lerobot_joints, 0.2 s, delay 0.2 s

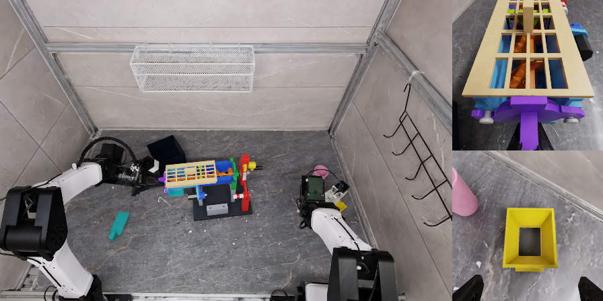R joints -4 75 36 -19 33 42, 287 -414 89, 39 -56 -73, -82 -57 0, 89. L joints -1 102 65 -35 58 72, 361 157 137, 16 -85 -50, -99 -15 -5, 11. Camera -115 -77 873, 65 1 -76, 1 -100 0
{"right_j1.pos": -3.8, "right_j2.pos": 75.5, "right_j3.pos": 35.6, "right_j4.pos": -19.1, "right_j5.pos": 32.5, "right_j6.pos": 42.3, "right_grip.pos": 95, "left_j1.pos": -1.2, "left_j2.pos": 101.7, "left_j3.pos": 65.4, "left_j4.pos": -35.4, "left_j5.pos": 57.8, "left_j6.pos": 71.8, "left_grip.pos": 12}

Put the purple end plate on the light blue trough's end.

{"right_j1.pos": -6.5, "right_j2.pos": 80.6, "right_j3.pos": 33.4, "right_j4.pos": -10.1, "right_j5.pos": 31.5, "right_j6.pos": 39.3, "right_grip.pos": 96, "left_j1.pos": -0.6, "left_j2.pos": 103.7, "left_j3.pos": 67.7, "left_j4.pos": -39.6, "left_j5.pos": 58.2, "left_j6.pos": 72.4, "left_grip.pos": 32}
